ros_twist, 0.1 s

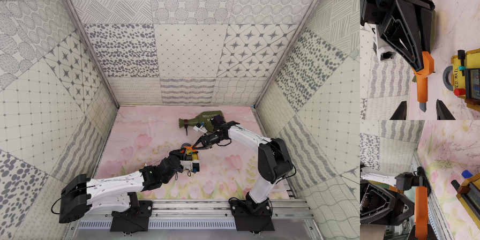R 253 -18 185, -30 89 -33, 28 -25 -93, 10. L 219 38 195, 79 -49 -36, -45 -6 -89, 34. Camera -128 62 882, 63 0 -77, 0 -100 0

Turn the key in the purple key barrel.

right_twist: {linear: {x: -0.002, y: 0.005, z: -0.004}, angular: {x: 0.00, y: 0.00, z: 0.00}}
right_gripper: {position: 0.000}
left_twist: {linear: {x: 0.000, y: 0.000, z: 0.000}, angular: {x: 0.00, y: 0.00, z: 0.00}}
left_gripper: {position: 0.035}
